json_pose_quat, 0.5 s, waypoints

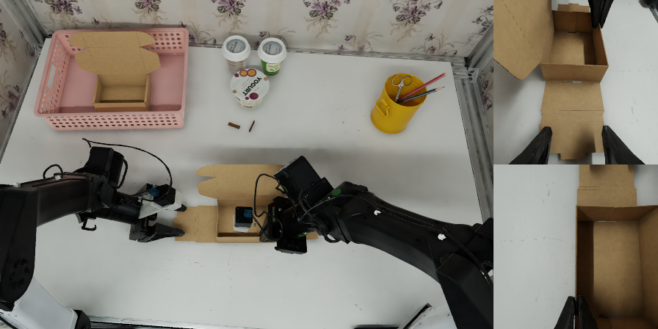R 206 -42 44, -1 52 -85, 100 0 -1, 1. L 245 137 33, -4 -83 -55, -100 1 6, 48. Camera -24 -2 842, 44 0 -90, -1 -100 0
{"right": {"position": [0.206, -0.042, 0.044], "rotation": [0.198, -0.681, -0.680, -0.187], "gripper": 0.001}, "left": {"position": [0.245, 0.137, 0.033], "rotation": [0.354, 0.630, -0.616, 0.315], "gripper": 0.048}}

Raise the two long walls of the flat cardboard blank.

{"right": {"position": [0.206, -0.042, 0.043], "rotation": [0.198, -0.682, -0.679, -0.186], "gripper": 0.000}, "left": {"position": [0.248, 0.147, 0.036], "rotation": [0.325, 0.634, -0.629, 0.311], "gripper": 0.087}}
